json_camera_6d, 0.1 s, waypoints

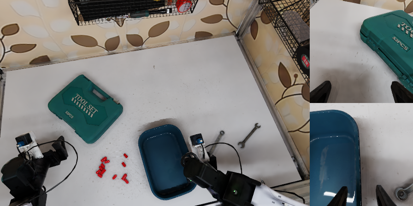R 125 191 699, -25 -19 95, 96 -21 21, 45. L -383 146 717, -14 -56 82, 96 -28 -3, 94. Camera 774, 1 -40 -92
{"right": {"position": [0.125, 0.191, 0.699], "rotation": [-0.158, -0.961, -0.229, 0.956, -0.207, 0.208], "gripper": 0.045}, "left": {"position": [-0.383, 0.146, 0.717], "rotation": [-0.249, -0.779, -0.575, 0.959, -0.282, -0.033], "gripper": 0.094}}

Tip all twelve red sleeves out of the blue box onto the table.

{"right": {"position": [0.132, 0.175, 0.655], "rotation": [-0.136, -0.960, -0.244, 0.960, -0.189, 0.208], "gripper": 0.056}, "left": {"position": [-0.383, 0.146, 0.717], "rotation": [-0.248, -0.779, -0.576, 0.959, -0.282, -0.033], "gripper": 0.094}}
